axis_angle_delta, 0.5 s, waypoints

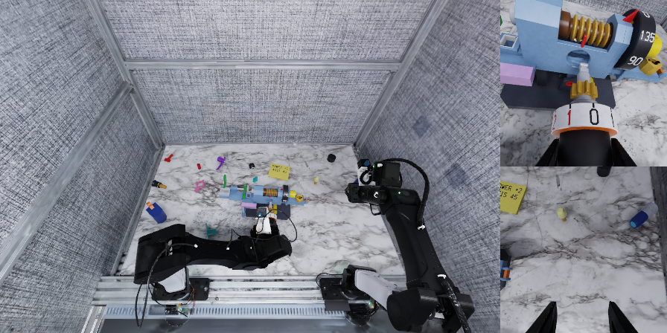R 286 -333 216, 60 -1 -80, -1 -100 0, 43. L 203 -19 115, 84 -24 -49, -11 -95 28, 43. Camera -132 55 878, 63 0 -78, 0 -100 0

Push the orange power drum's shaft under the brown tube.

right position: 0.0 0.0 0.1; rotation: 0.21 -0.48 -0.85 0.6; gripper: 4.4
left position: 0.2 0.5 -0.2; rotation: 0.72 -0.30 0.63 2.1; gripper: 2.8
